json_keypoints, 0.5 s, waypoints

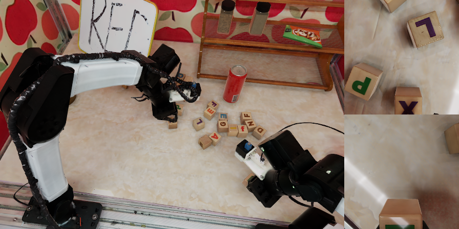R 119 -193 68, 24 24 -94, 71 -70 0, 30. L 323 49 67, 12 -34 -93, -97 -26 -3, 43. Camera -118 -8 695, 57 7 -82, 12 -99 0
{"right": {"points": [90.3, -222.5, 180.9, 101.6, -176.0, 68.1, 137.1, -210.9, 68.2]}, "left": {"points": [309.1, 90.1, 178.8, 293.2, 40.8, 66.1, 353.8, 56.9, 67.9]}}

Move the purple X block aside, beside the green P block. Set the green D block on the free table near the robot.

{"right": {"points": [90.3, -222.5, 180.9, 105.6, -180.0, 68.1, 133.0, -206.9, 68.2]}, "left": {"points": [308.1, 39.1, 232.3, 310.2, -10.3, 119.1, 355.7, 25.7, 119.1]}}
